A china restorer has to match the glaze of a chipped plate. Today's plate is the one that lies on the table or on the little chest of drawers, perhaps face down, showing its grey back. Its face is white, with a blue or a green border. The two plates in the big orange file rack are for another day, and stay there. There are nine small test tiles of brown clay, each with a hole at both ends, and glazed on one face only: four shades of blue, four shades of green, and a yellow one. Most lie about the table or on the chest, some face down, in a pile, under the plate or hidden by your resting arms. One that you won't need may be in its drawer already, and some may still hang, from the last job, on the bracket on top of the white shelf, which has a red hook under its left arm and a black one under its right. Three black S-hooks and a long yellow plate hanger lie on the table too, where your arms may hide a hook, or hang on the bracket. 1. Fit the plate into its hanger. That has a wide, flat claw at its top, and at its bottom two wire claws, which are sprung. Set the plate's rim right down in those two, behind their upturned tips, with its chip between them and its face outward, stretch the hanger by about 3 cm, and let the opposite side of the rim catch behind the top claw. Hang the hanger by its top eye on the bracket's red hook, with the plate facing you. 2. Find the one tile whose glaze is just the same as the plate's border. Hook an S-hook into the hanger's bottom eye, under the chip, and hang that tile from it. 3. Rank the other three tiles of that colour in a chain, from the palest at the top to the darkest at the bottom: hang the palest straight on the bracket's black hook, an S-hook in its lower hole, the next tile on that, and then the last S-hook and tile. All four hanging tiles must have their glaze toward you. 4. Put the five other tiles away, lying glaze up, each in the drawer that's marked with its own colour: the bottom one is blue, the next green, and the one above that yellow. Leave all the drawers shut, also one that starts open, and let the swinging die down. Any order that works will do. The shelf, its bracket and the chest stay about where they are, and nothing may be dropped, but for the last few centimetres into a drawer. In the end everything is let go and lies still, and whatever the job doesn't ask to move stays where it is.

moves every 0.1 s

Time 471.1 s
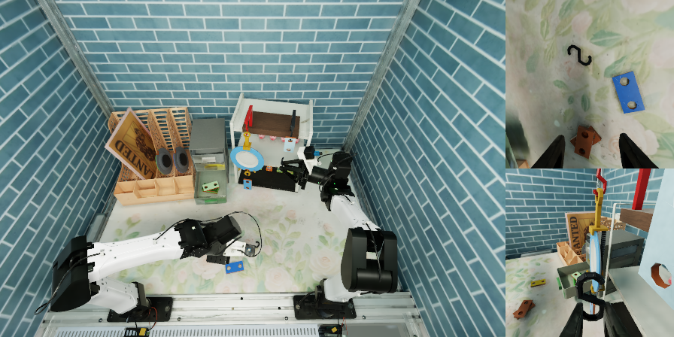C550 R526656379407502538537494593021 L480705323523594526492528404052

R510489509515501497500 L497528470473470517500
R503488502509499498500 L499527471474474516500
R502491501504499499500 L500525472475477515500
R503493501 L498515478482484511500
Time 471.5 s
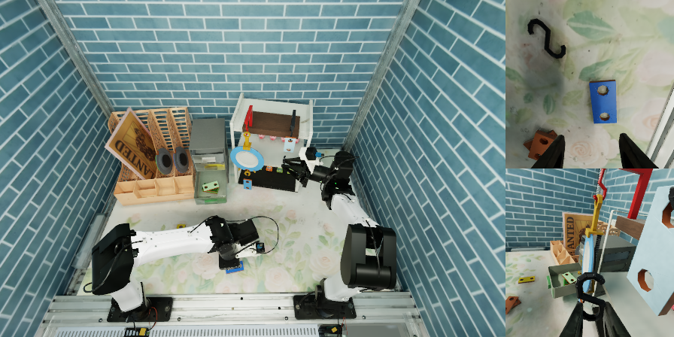C550 R527654380407500538537484591021 L481714317506599509513508401052

R503494501 L496505483489491507500
R503495501 L495497488494496503500
R502498501 L497494491496499501500
L498494493497501501500
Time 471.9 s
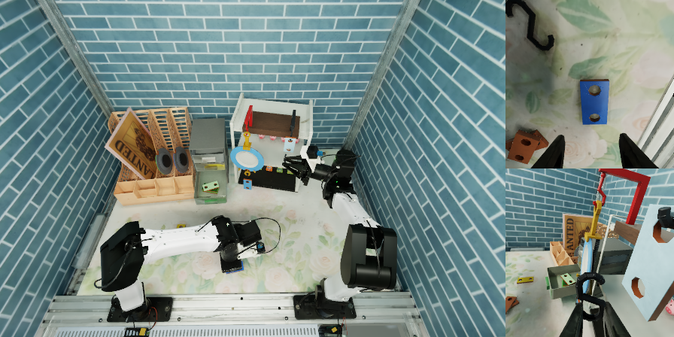C550 R527652381407500537537481591021 L481716315501600502522501402052

L498494494
R500502501 L499495495
L499497496
L499498498
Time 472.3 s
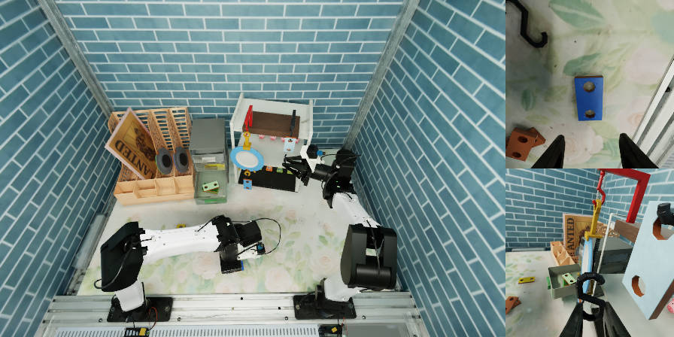C550 R527653381407500537537483591021 L481715313500600499521499402052

L499498500
hold
L501498501
L501498501
L501498501
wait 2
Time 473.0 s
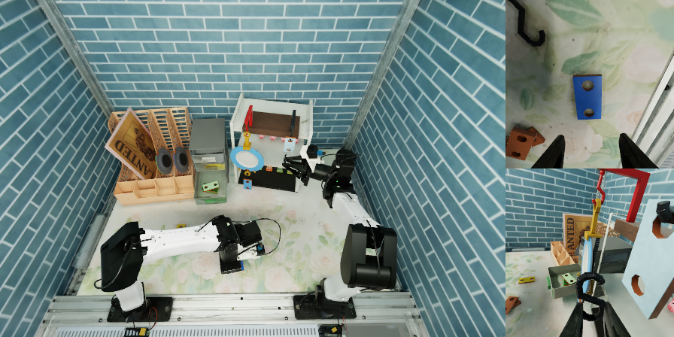C550 R527653381407500537537483591021 L480715313499600499520499402052

hold
R502499507500504500500
R505499514500507500500
R504499513500506500500
R503500509500504500500
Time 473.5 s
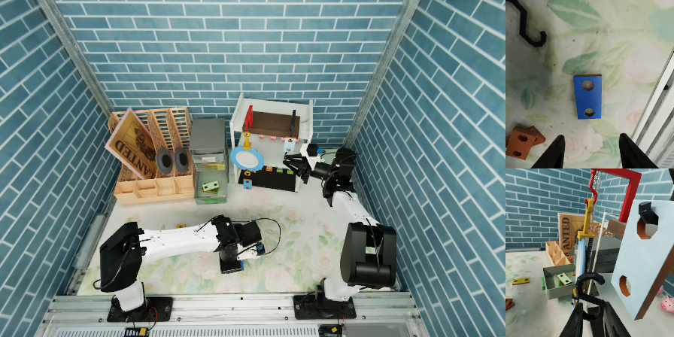C550 R528652383409500541540483590021 L481715313500600499520499402052

R503501507
R504500507
R505500509
R506500510
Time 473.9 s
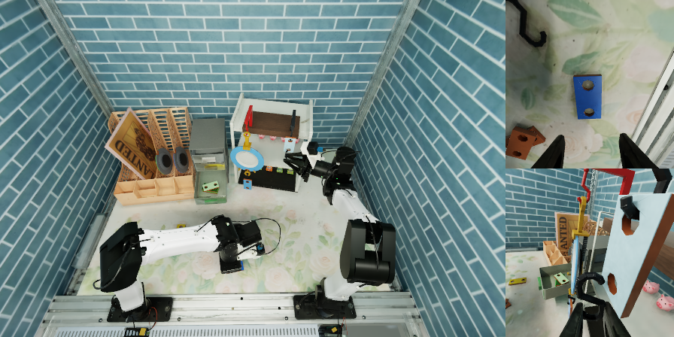C550 R529653386409500542541483590021 L481715313500600499520499402052

R505500510
R505500509
R504500508
R505500508
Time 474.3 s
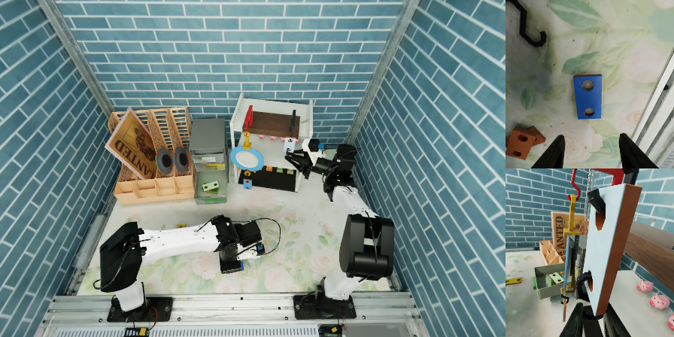C550 R530653389410500543542483589021 L481715313500600499520499402052

R503500506
R502500503
hold
R500501499
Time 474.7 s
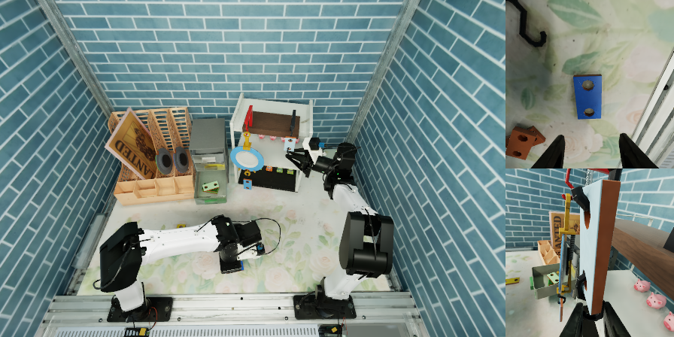C550 R531653390410500543542483589021 L481715313500600499520499402052

R500503498
R500504498
R500506498
R500506499
R500506499
R500506499
R500505498
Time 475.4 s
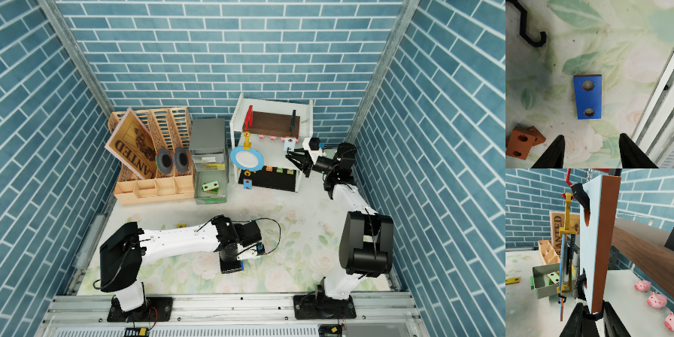C550 R531653391410500543542483589021 L481715313500600499520499402052

R500505498
R500505498
R500504498
R500502499
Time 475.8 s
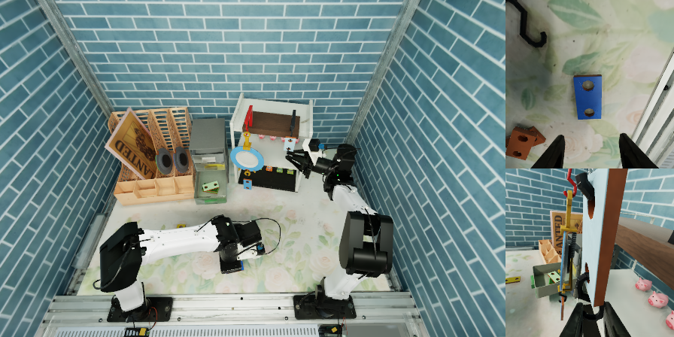C550 R531654390409500542542483589021 L481715313500600499520499402052

hold
hold
hold
R500501500499500500532
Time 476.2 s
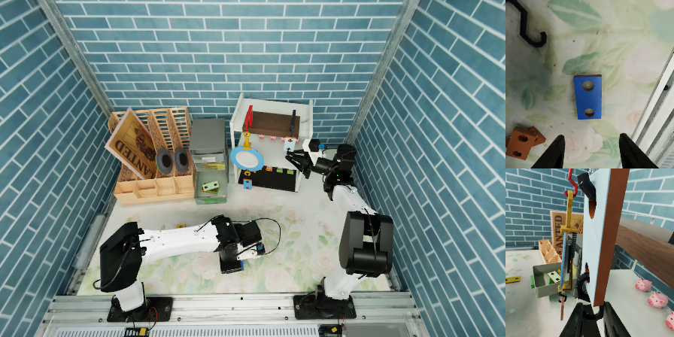C550 R531654390409500542542483589027 L481715313500600499520499402052

R500501500499500500532
R500501500499500500519
hold
hold
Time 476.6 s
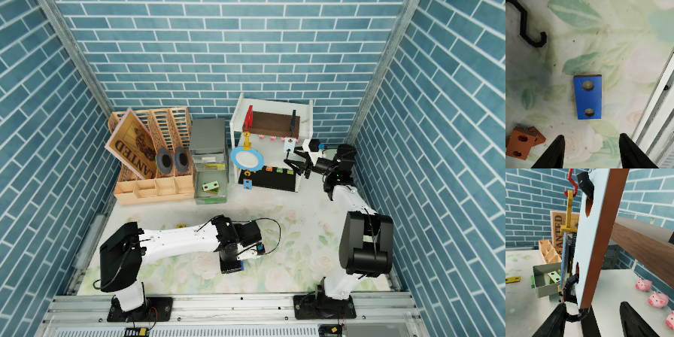C550 R531654390409500542542483589052 L481715313500600499520499402052

hold
hold
hold
hold
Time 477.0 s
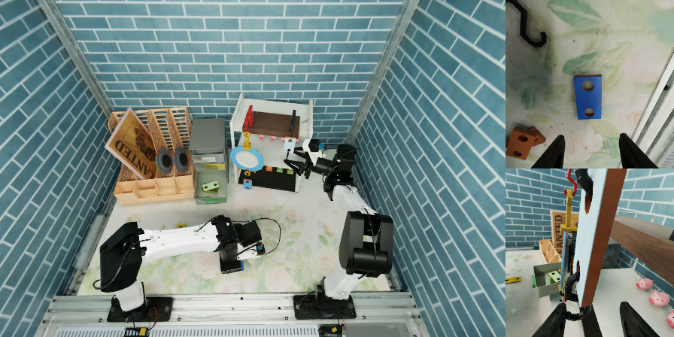C550 R531654390409500542542484589052 L481715313500600499520499402052

hold
hold
L503511503501499499500
L505520505501498498500
L505527506501498498500
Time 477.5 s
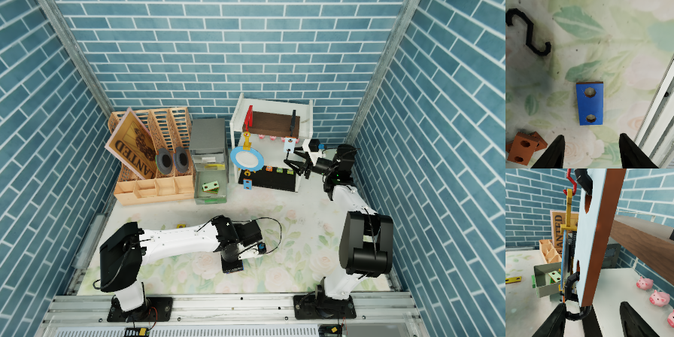C550 R531654390409500542542484589052 L483716314504600501520500402052

L500526503
L497527501499498502500
L495527500499498503500
L493528499498498504500
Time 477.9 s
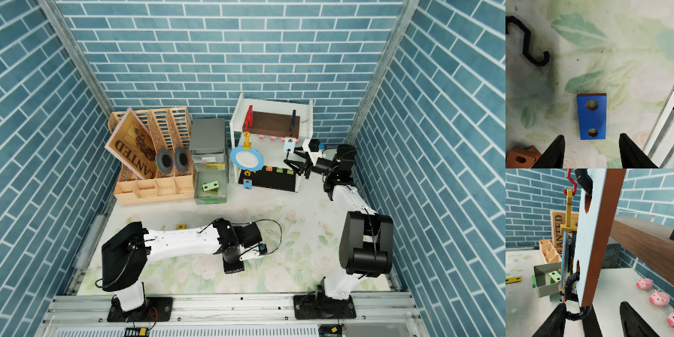C550 R531654390409500542542484589052 L484719315506600502520501402052

L492527499498498505500
L492525499498498504500
L491521499498498504500
L490521498498498505500
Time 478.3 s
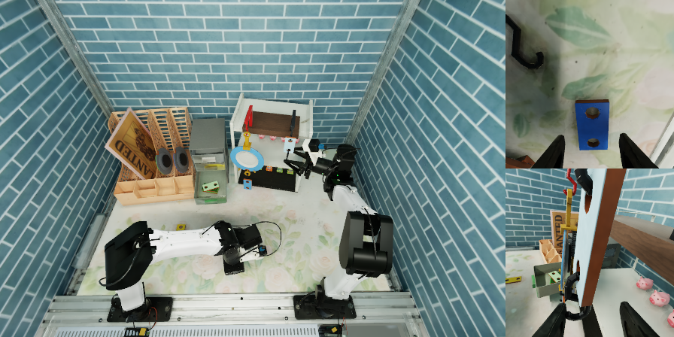C550 R531654390409500542542484589052 L484723315506600502521501402052

L490521497498498505500
L488523496497498506500
L488521496497498506500
L489518497497498505500
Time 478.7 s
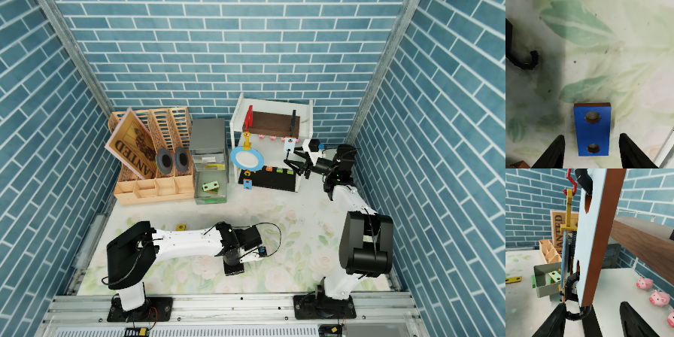C550 R531654390409500542542484589052 L484725315505600502521501402052

L490515497498498505500
L490514497498498505500
L490514497498498505500
L490514497498499505500
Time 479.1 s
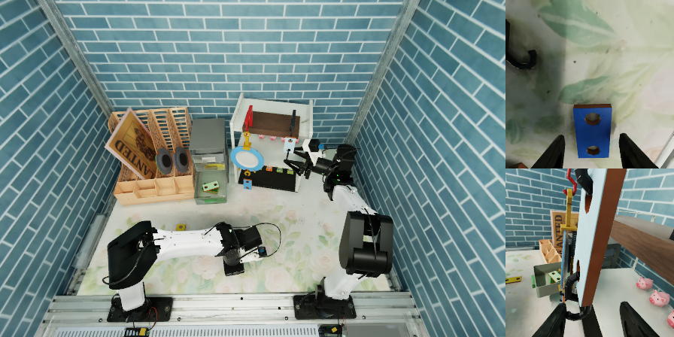C550 R531654390409500542542484589052 L484726315505600501521500402052

L491513497498499504495
L493508499498499503495
L497503500499499501490
L500500501500500500490
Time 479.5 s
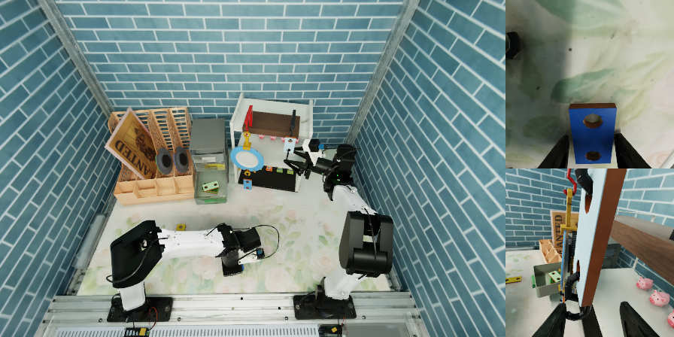C550 R531654390409500542542484589052 L481729314501600500522500402042

L500500500500500500490
L500500499500500500490
L500500499500500500490
L500500499500500500490
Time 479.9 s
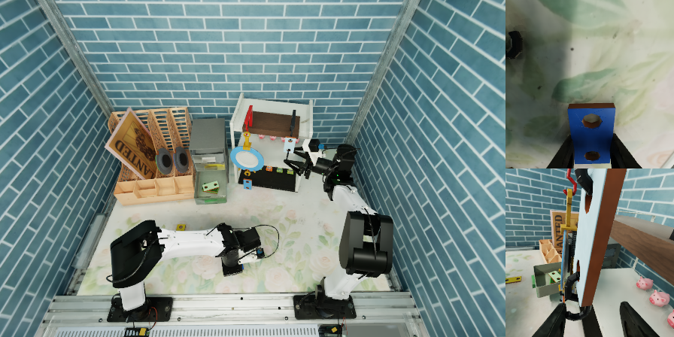C550 R531654390409500542542484589052 L481729314501600500522500403034

L500500500500500500495
L500500500500500500495
L500500500500500500495
L500500500500500500505
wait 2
R514502493499500500500 L500482502500500501500
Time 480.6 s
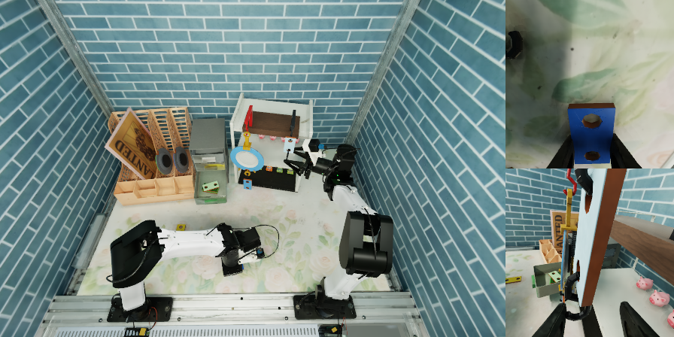C550 R531654390409500542542484589052 L481729314501600500523500403034

R529505485497500500500 L500464504501499502500
R539508471491511499500 L515446523509490493500
R539510457486520498500 L531435541518481483500
R531507444482526497500 L537431553525475476500
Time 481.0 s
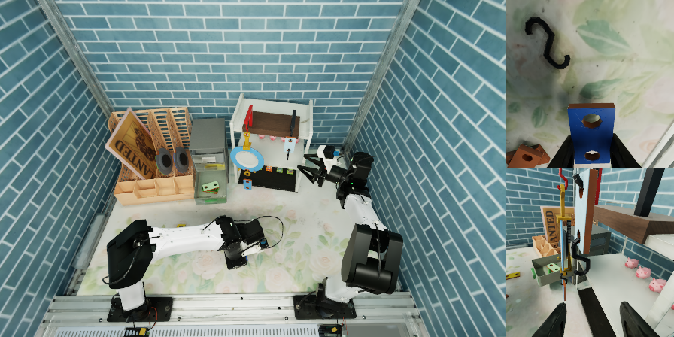C550 R543656384414504552551489585052 L485720318504600505529503404034

R528507442481531496500 L541430558528472473500
R530516445477534496500 L544431561529471472500
R533525448474535498500 L546430563529470471500
R535527454474534499500 L546427563530470469500
